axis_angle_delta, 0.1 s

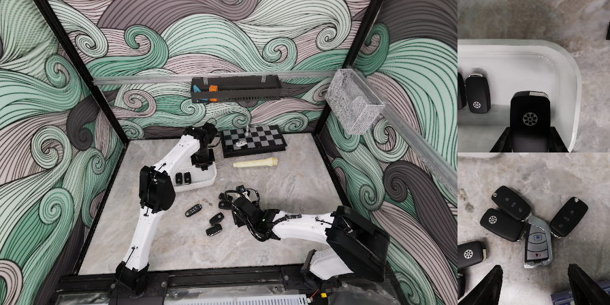R 251 -77 68, 65 21 -73, 30 -95 -1, 63. L 462 86 98, 18 4 -98, 18 -98 -1, 33. Camera -108 -21 856, 65 -1 -76, -4 -100 -2

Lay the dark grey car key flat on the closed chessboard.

right position: -0.3 -0.4 -0.1; rotation: -0.61 -0.19 -0.77 0.6; gripper: 6.3
left position: -0.1 0.0 0.2; rotation: -0.47 -0.88 -0.10 0.2; gripper: 2.3
